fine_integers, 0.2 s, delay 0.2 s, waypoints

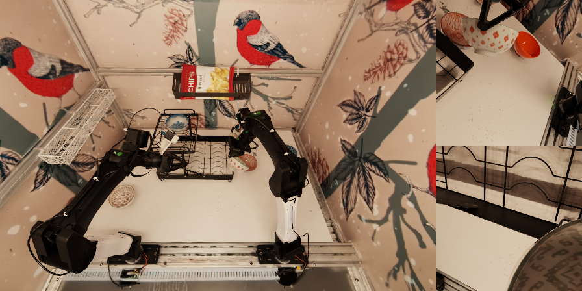R 366 -97 202, -5 44 -89, 9 -89 -45, 5. L 264 99 287, 18 -88 -44, -72 -43 55, 23. Camera -139 -32 861, 65 -1 -76, 0 -100 1
36560,-9666,20222,-26759,-1390,385,492,26368,9930,28706,19698,-7266,6960,2337

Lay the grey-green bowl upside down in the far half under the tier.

29653,-4138,23928,-23773,-1487,1857,0,22547,8495,24452,17899,-4817,5001,2370
